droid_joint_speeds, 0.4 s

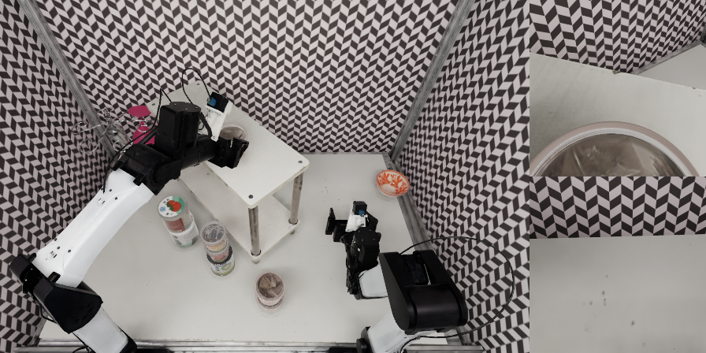R joints 4 91 14 68 5 2, 377 -297 127, 98 -3 -18, -4 -100 0, 90. L joints -33 96 110 -39 -1 0, 418 37 397, 76 -48 -44, -54 -84 0, 80. Camera -107 -48 883, 64 0 -77, 0 -100 -1

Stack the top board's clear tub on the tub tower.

[0.00, 0.00, 0.00, 0.00, 0.00, 0.00, 0.00, -0.10, -0.38, -0.19, -0.15, 0.00, 0.00, 0.56]
